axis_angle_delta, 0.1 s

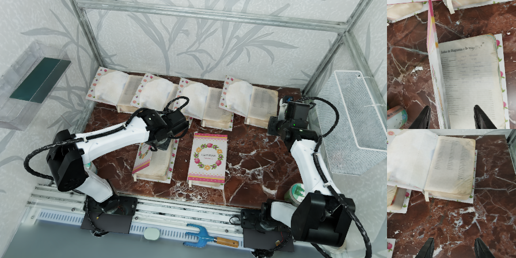R 341 -321 190, 69 -2 -72, -4 -100 0, 44. L 236 158 161, 41 26 -87, -14 -93 -34, 45. Camera -183 -19 918, 54 3 -84, 9 -100 2

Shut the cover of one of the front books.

right position: 0.0 0.0 0.0; rotation: 0.14 -0.95 0.26 0.1; gripper: 4.4
left position: 0.5 -1.4 -1.3; rotation: 0.84 -0.49 0.22 15.7; gripper: 4.4
